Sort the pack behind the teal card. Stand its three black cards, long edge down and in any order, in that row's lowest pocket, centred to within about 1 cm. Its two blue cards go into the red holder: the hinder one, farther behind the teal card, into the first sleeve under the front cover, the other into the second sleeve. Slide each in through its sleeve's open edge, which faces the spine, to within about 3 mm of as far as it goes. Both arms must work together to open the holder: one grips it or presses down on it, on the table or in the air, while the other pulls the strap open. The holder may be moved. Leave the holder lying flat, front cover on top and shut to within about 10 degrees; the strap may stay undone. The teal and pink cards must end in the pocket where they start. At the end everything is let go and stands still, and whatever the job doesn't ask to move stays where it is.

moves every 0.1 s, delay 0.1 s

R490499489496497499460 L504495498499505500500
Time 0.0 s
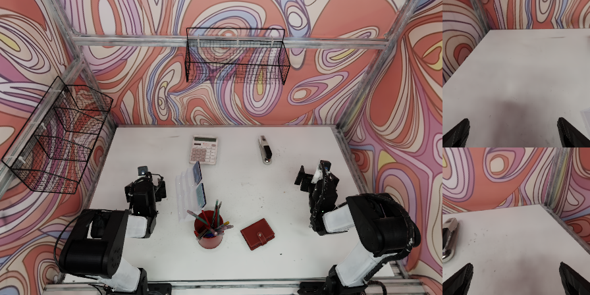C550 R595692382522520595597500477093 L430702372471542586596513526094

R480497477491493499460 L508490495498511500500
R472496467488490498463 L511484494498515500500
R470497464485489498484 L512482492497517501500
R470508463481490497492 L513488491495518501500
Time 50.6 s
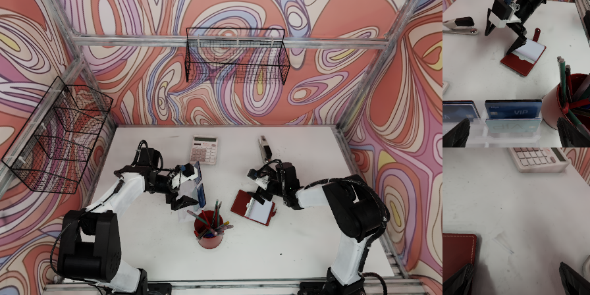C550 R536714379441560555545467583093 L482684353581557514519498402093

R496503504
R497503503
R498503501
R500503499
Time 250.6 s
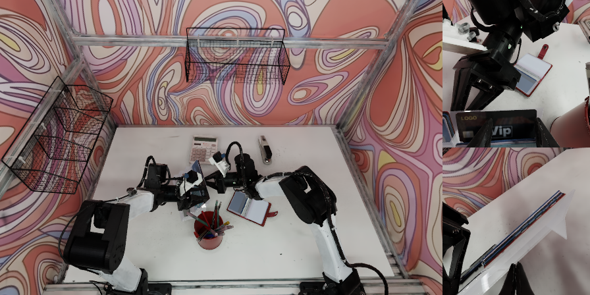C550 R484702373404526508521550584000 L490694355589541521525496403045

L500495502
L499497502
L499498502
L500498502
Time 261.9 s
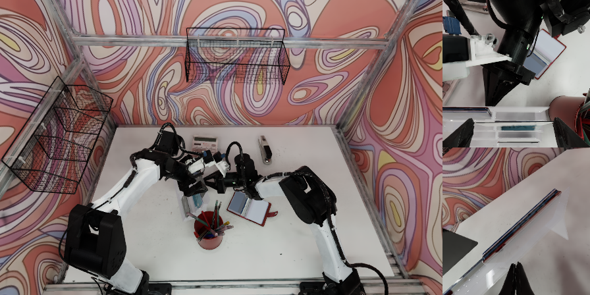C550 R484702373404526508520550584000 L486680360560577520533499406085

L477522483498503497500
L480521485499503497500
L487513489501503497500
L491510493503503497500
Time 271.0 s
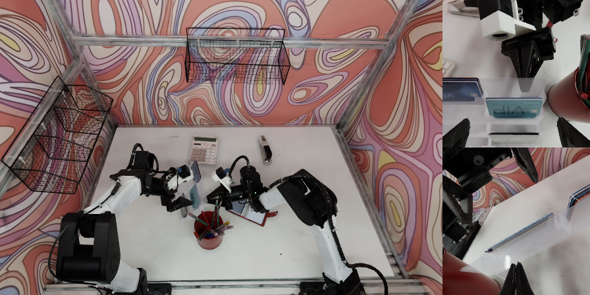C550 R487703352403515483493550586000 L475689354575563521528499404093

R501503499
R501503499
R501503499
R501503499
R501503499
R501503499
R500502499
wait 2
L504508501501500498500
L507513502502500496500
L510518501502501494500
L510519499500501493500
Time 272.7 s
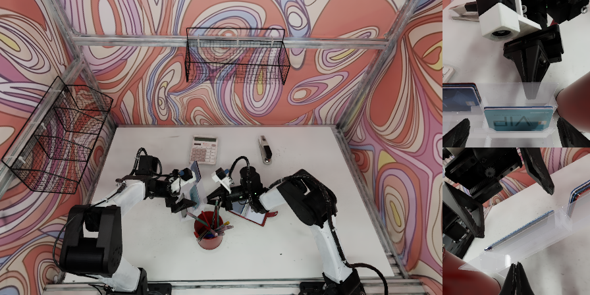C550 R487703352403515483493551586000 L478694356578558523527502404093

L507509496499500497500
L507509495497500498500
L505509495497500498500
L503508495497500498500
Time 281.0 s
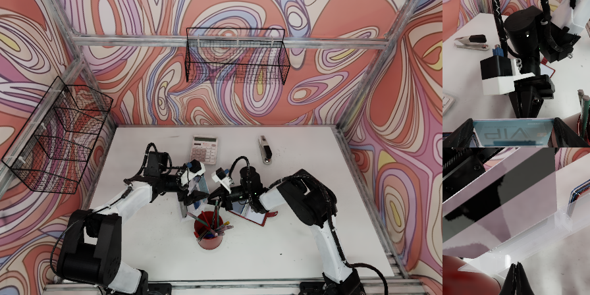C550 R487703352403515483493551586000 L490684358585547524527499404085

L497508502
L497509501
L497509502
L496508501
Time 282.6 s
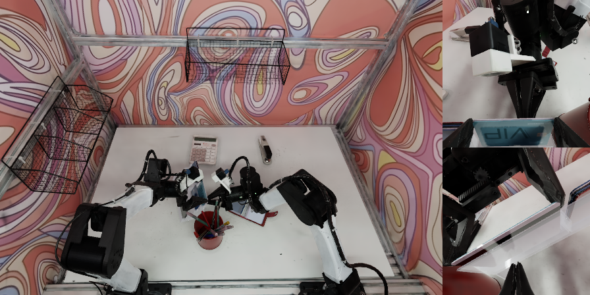C550 R487703352403515483493551586000 L489691357585547523526499404085

L498501501
hold
hold
hold
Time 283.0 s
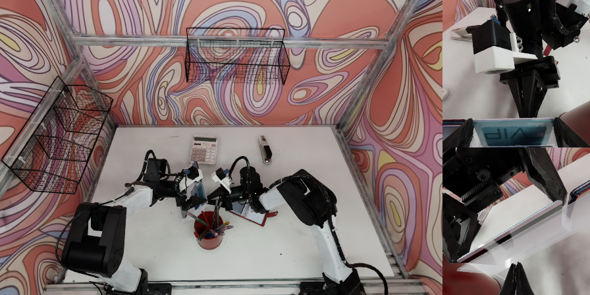C550 R487703352403515483493551586000 L488692357585547523527500404085

L500500500500500500514
L500500500500500500505
hold
hold
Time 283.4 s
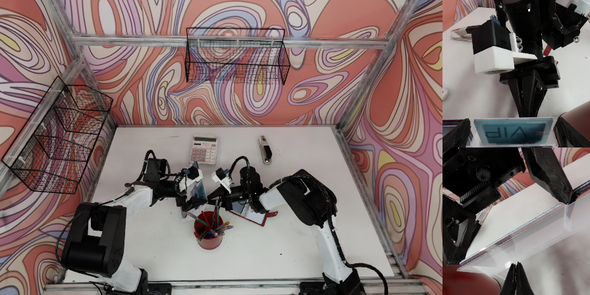C550 R487703352403515483493551586000 L488692357585546523526500404092

hold
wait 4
R512499503501500499500 L492495498499500501500
R523498506 L483489496
R536495503504502495500 L475491493498500504500
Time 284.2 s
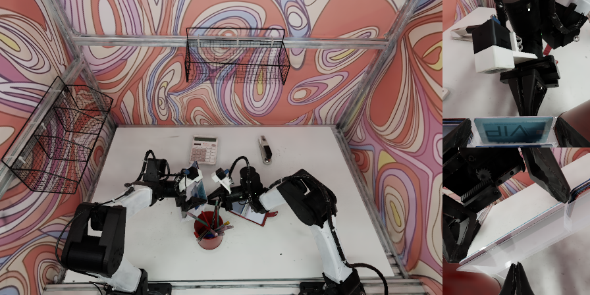C550 R488704352403515482493551586000 L487692357585547523527499404090

R546491500507505491500 L472490491499501507500
R543485495509505491500 L476491490500502508500
R541485494512505489500 L486493490500502506500
R543494494511506487500 L494494492500502504500
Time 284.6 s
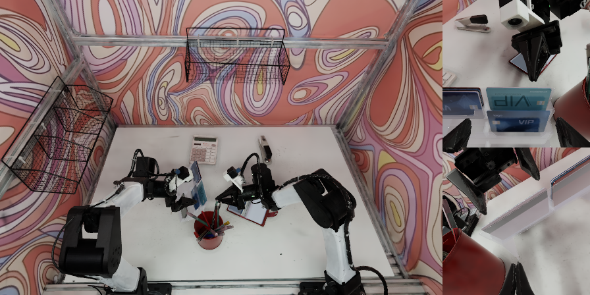C550 R500701353403523488500548588000 L478692356583551523528499404090

R543502493508507485500 L498494495501501503500
R546504493508508484500 L498493499501501503500
R547505491509508484500 L498492500502500502500
R545505490508507485500 L498492501
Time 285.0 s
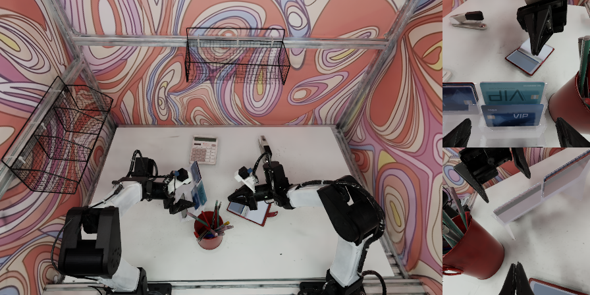C550 R512698352406535497511538592000 L478692354582553521526498403090

R547506490508507484500 L498493502
R548508490508507484500 L498495502
R544509488507506485500 L499498502
R545511487507506485500
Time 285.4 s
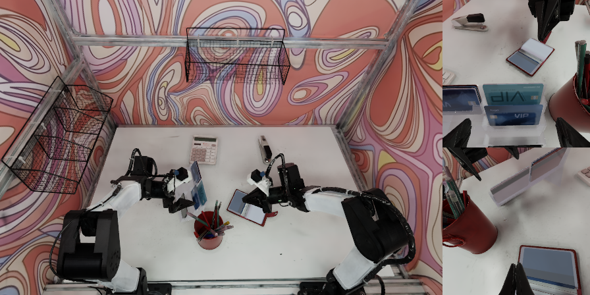C550 R525698350412546508523528593000 L477690354582553522526500403090

R546513486507506485500
R540512486506505487500
R540512486506505487500
R537512486506504488500
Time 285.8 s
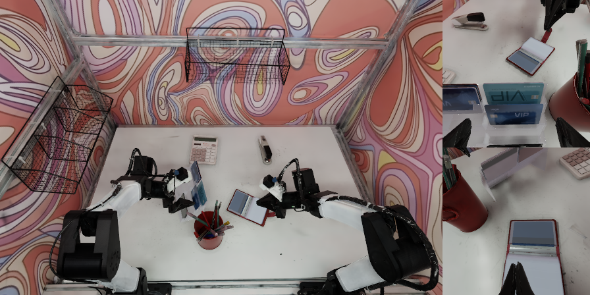C550 R537699348419555518533518593000 L477690354581554522526500404090

R538513486505504488500
R527510489503502491500
R522509489502501492500
R520509489502501493500
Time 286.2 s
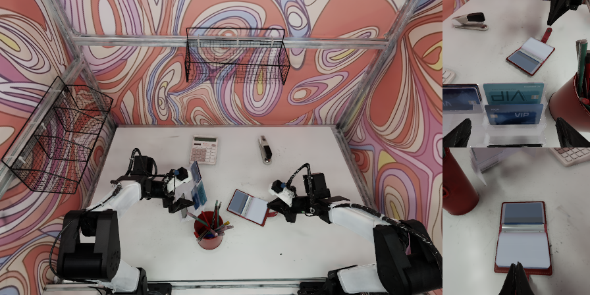C550 R546701346425561525538509592000 L477690354581554522526500404090

R521509488502502494500
R519507489502502494500
R516507490501501495500
R514506491501501495500
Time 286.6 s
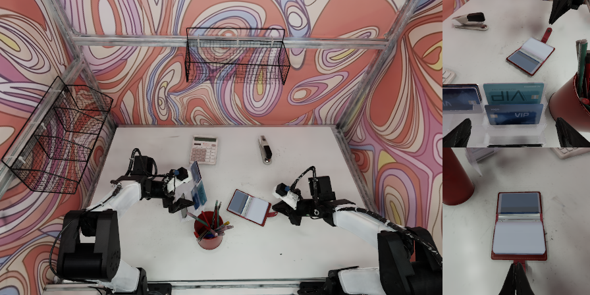C550 R551702345428563528540505592000 L477690354581554522526500404090

R513507490501501496500
R513506490501501496500
R512506490500501496500
R509505492500501497500
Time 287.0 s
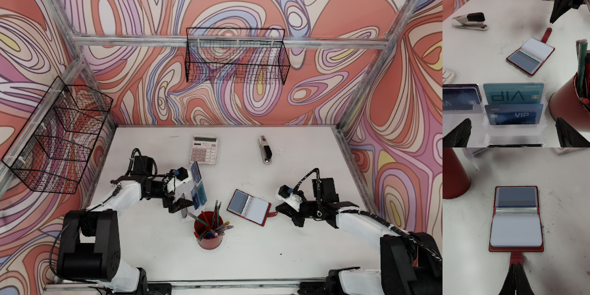C550 R554703344430565530541502591000 L477690354581554522526500404090

R507505491
R505505492
R505504493
R504504493
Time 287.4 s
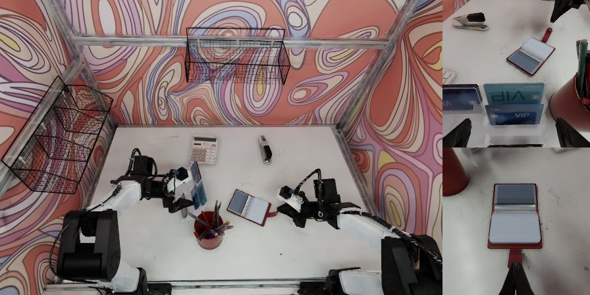C550 R555703344431565531542501591000 L477690354581554522526500404090

R504504493
R503503494
R502502496
R501501498
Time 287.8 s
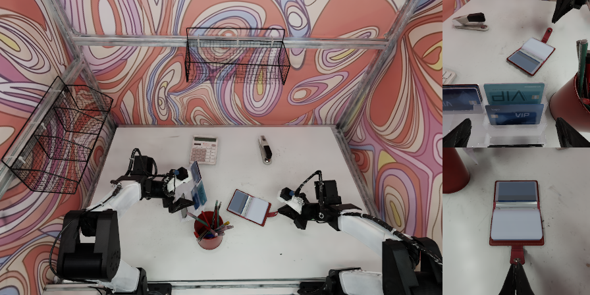C550 R556704343432566531542501591000 L477690354581554522526500404090

hold
hold
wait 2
R500500500500500500540 L503506501501500496500
R500500500500500500540 L507511502502500492500
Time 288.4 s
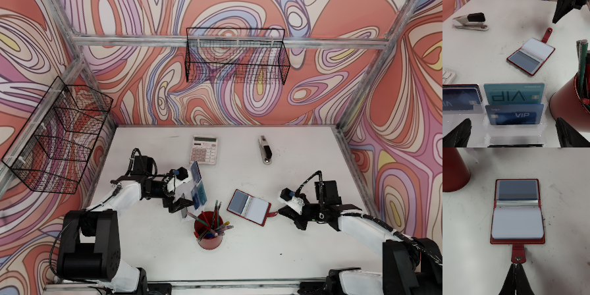C550 R556704342432567531542501591007 L477690355581553523527501404090

R500500500500500500540 L510517501503500488500
R500500500500500500521 L512523498502500486500
R495508503501500502514 L512517500502501489500
R490516505502500504500 L511509502502501492500
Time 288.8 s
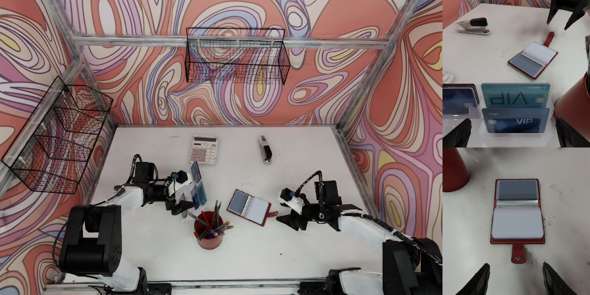C550 R556704342432567531542501591056 L479694355585547525528501404090

R490516505502500504500 L509502502502502495500
R488513508503500505500 L508503498500502497500
R487507512505500506500 L508507493498502498500
R486507512505499507500 L507508492497502498500
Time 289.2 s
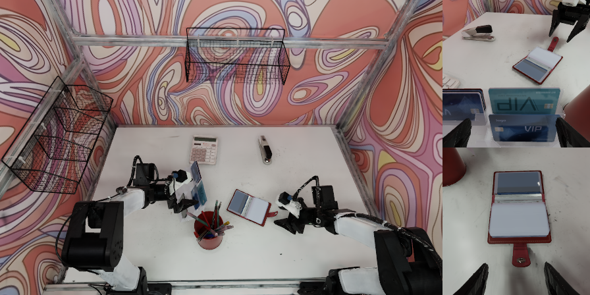C550 R556710342432566531543502590059 L480695358587541528529503404090

R488506509504499506500 L506509492497502498500
R488502508504499506500 L506510491497502499500
R488500507503499505500 L506510491497502499500
R488502505502498505500 L505509492497502499500
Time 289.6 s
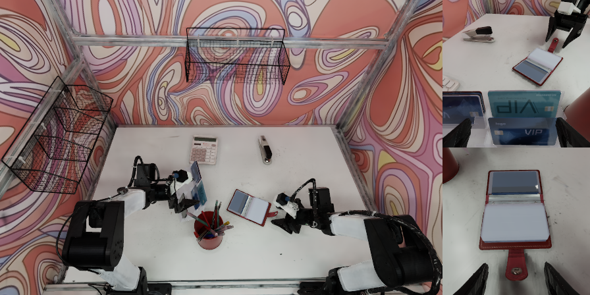C550 R554714344430563534544500590060 L481695358587540527529503404090

R489502503501498504500 L503504496
R490503502501498504500 L502501499
R490503502501498504500
R491503502500499504500
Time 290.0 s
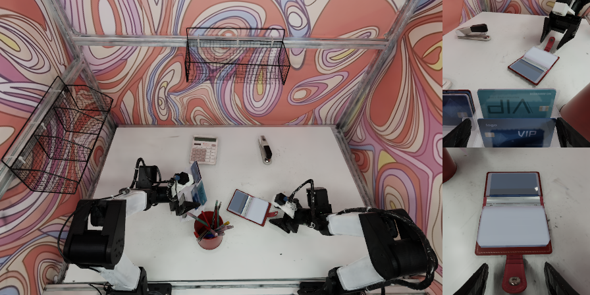C550 R552715345430562534543499590060 L482697356588540526528501404090

R492502501500499503500
R492499500500499503500
R493498500500498503500
R494499499499499503500
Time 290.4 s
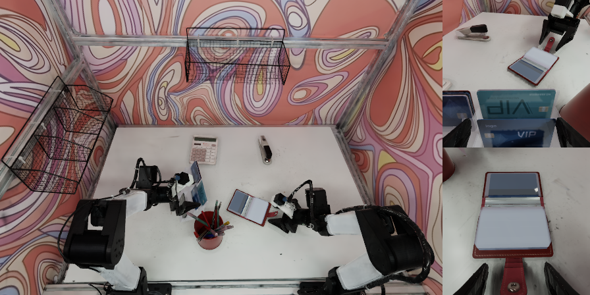C550 R552716346429561535543499590060 L482696356588540525527501404090

R494500499
R495499499
R496499499
R498499499
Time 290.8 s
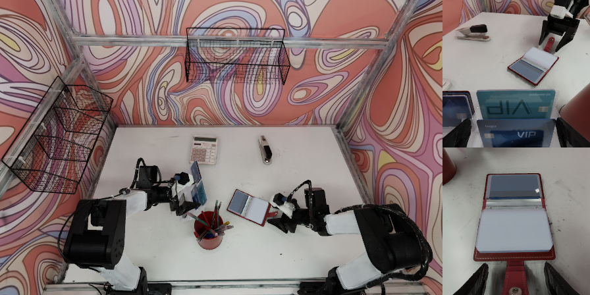C550 R551716346428561534543500590060 L482696356588540525527501404090

hold
hold
hold
hold
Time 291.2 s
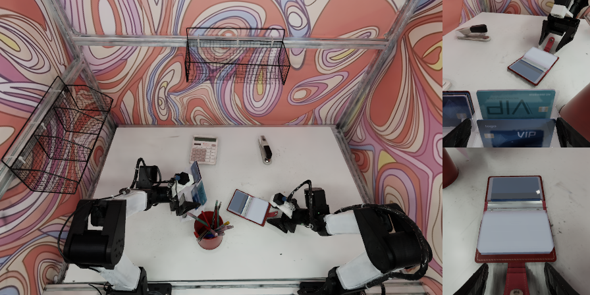C550 R550716346427560534543501590060 L482696356588540525527501404090

L499500498
L498500496
L499500497
L500499498
L501498500
L501498501
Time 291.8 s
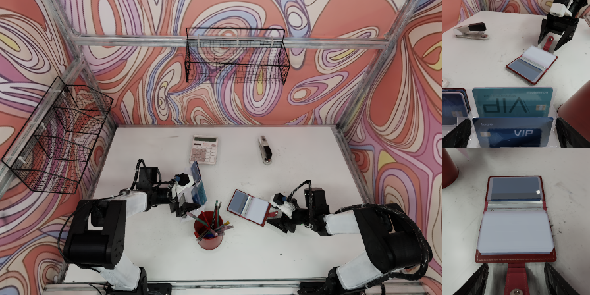C550 R550716346427560534543501590060 L482697355588540525527500404090

L501497501
L501497502
L501497502
L500498502
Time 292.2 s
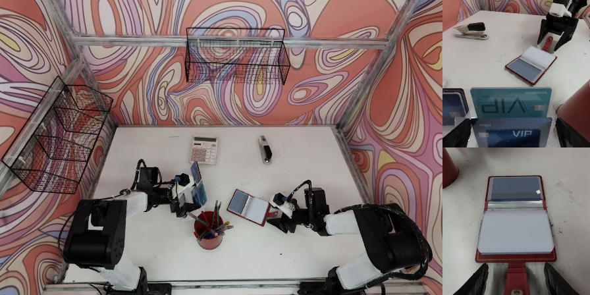C550 R550716345427560534543501590060 L482697355588540525527499404090

L500498502
L500498502
hold
hold
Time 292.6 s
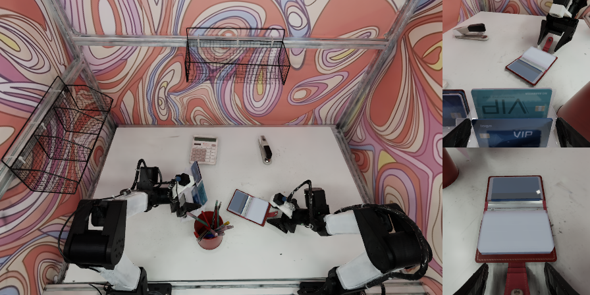C550 R550716345427560534543501590060 L483697355588540525527500404090

hold
L499499501501500501491
L499499501501500501491
L499499501501500501495
hold
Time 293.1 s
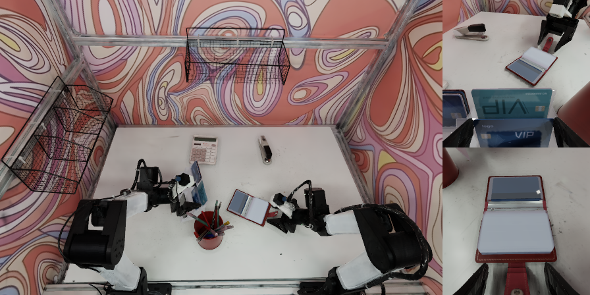C550 R550716345427560534543501590060 L483697355588540525527500404085

hold
hold
L500499500500500500507
hold
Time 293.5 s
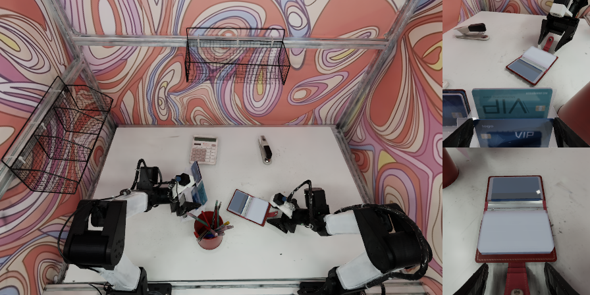C550 R550716345427560534543501590060 L483697355588540525527500404085

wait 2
L503493501
L505486502
L505487502
L503491503
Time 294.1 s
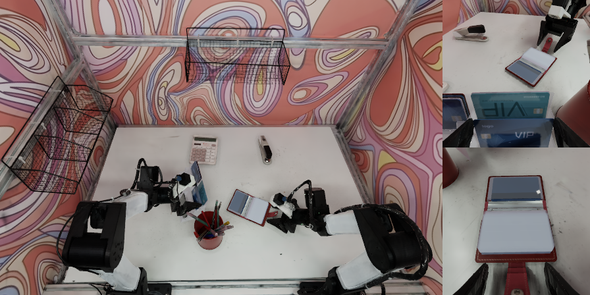C550 R550716345427560534543501590060 L483695355588540525527502404085

L500499502
L500501501497499500500
hold
hold
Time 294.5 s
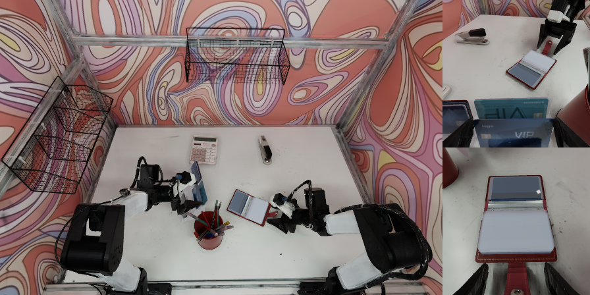C550 R550716345427560534543501590060 L484694355588540525527502404085

hold
hold
hold
hold
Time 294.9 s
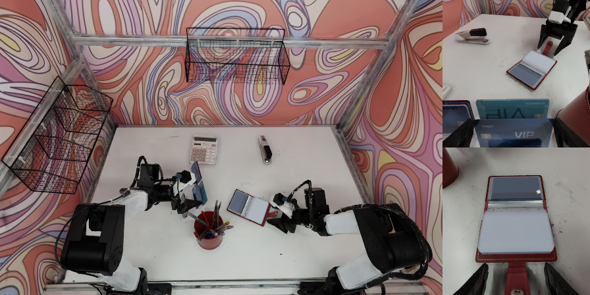C550 R550716345427560534543501590060 L484693356588540525527501404085

hold
R499502501
R499503500500499499500
R498504501
R498503502
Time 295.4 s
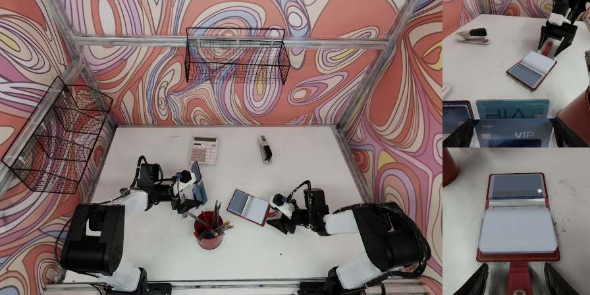C550 R550717345427560532542503591060 L484693356588540525527501404085

R499503503
R499503504503500500500
R499503505504500500500
R499504504503500500500
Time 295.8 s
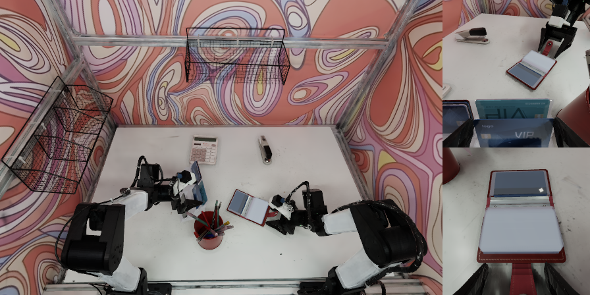C550 R549719345427560531541503591060 L484694356588541525527500404085

R500503502
R500500500
R500500500500500500500
hold
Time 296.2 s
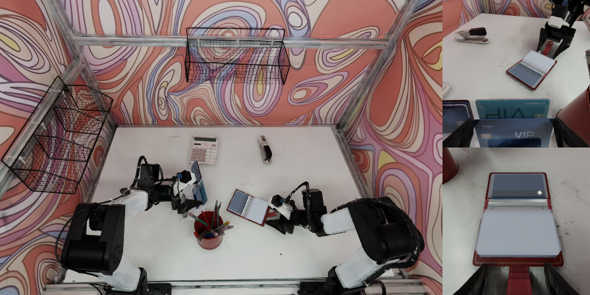C550 R549719345426559533541501591060 L484694356588541525527500404085

hold
L507482502
L515464504
L522452507499496500500
L525447507497493499500
L524462506491485500500
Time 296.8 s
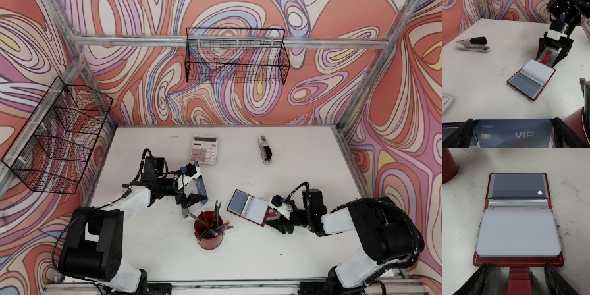C550 R549719345426559532541501591060 L490684357588541525526501404085

L522477507486479500500
L521486509483474501500
L521485514485472500500
L519483518487470500500
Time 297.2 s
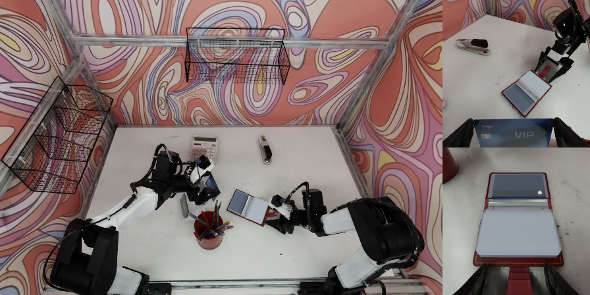C550 R549719345426559532541501591060 L499678357583547530539489409085

L517480520488469499500
L514482519489469499500
L511487517488469499500
L508494515487469500500
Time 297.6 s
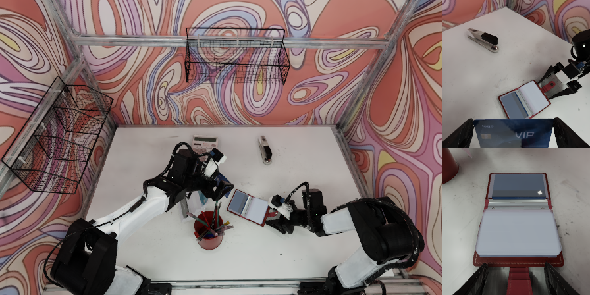C550 R549719345426559532541501591060 L508675359574553542559478423085

L507501513485469500500
L505506512485469501500
L504508511485469501500
L503509510485470501500
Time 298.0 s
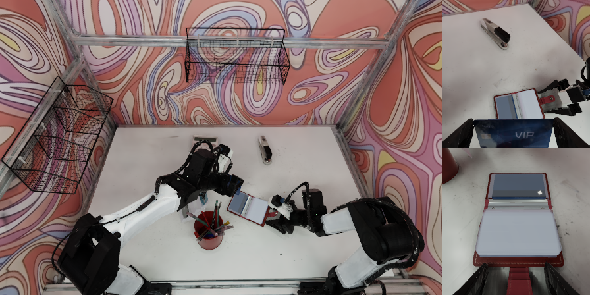C550 R549719345426559532541501591060 L514675360562561550576469443085

L502509509485470501500
L500511508486470501500
L500512506486470501500
L499513505486470501500
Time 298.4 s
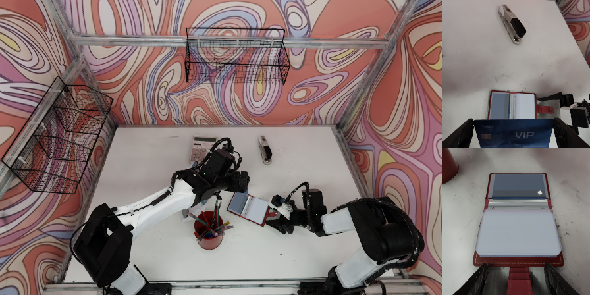C550 R549719345426559532541501591060 L518677361550569553587464465085

L499514504486470502500
L499514503486470502500
L498515502486470502500
L496516501485471502500
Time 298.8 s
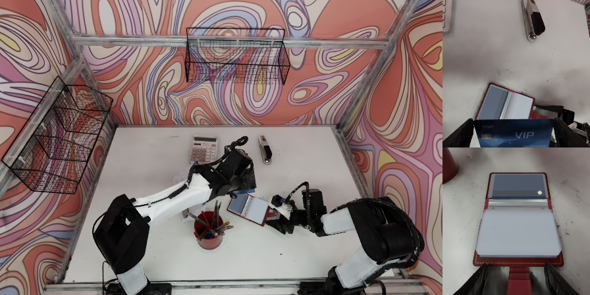C550 R549719345426559532541501591060 L522682362534579552593462497085

L495517500485471503500
L494518499485471503500
L493520497485472504500
L491522496485472504500
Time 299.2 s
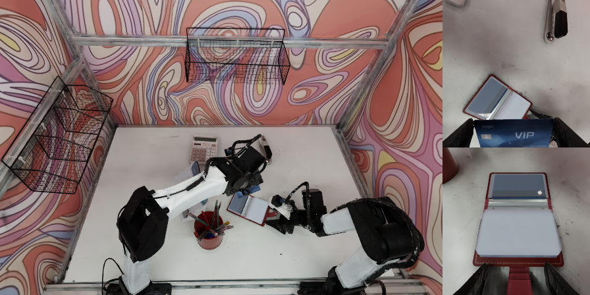C550 R549719345426559532541501591060 L525686363522586546590464525085

L489523496485472505500
L487524495485472505500
L486524494485472505500
L484526492484473505500
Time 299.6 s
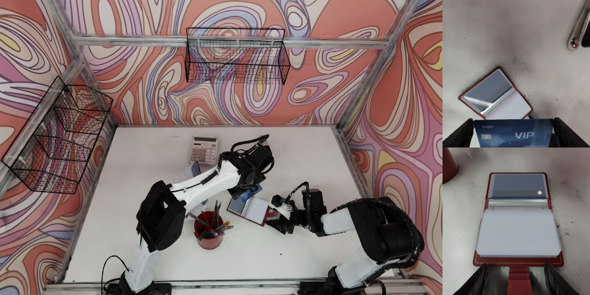C550 R549719345426559532541501591060 L526692362510593536581471551085

L483527492483473504500
L483528491483473504500
L483528491482473504500
L482527492482473504500
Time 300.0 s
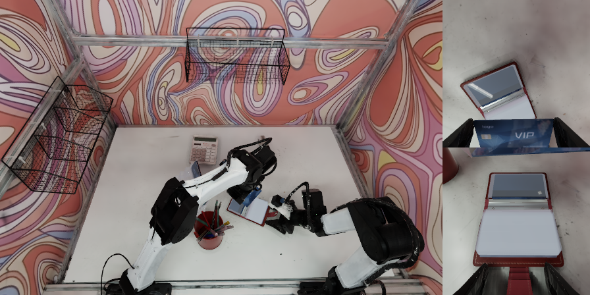C550 R549719345426559532541501591060 L525699361502597524567481572085

L482527492482473504500
L482520492486480504500
L484518492490485504500
L486516493493490504500
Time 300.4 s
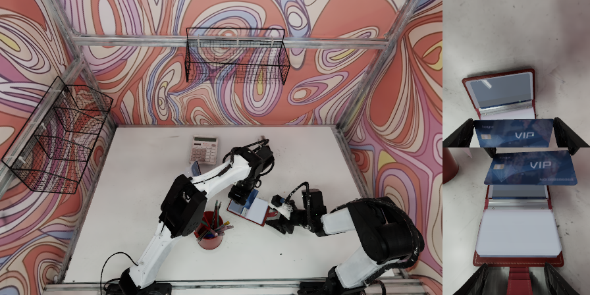C550 R549719345426559532541501591060 L524706360498599510550492586085

L488516494494492504500
L487519495494494504500
L486520496494494504500
L486519496495495504500
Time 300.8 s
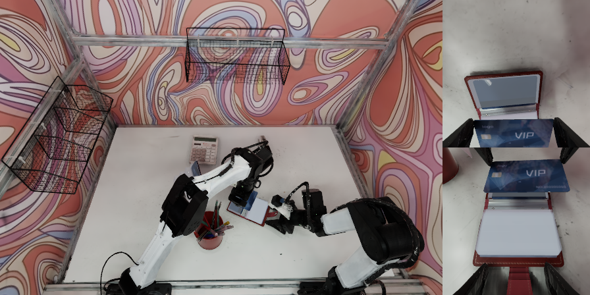C550 R549719345426559532541501591060 L524708359498600507545495589085

L487519497495495504500
L487520497495495504500
L487517497496496504500
L487514498496496504500
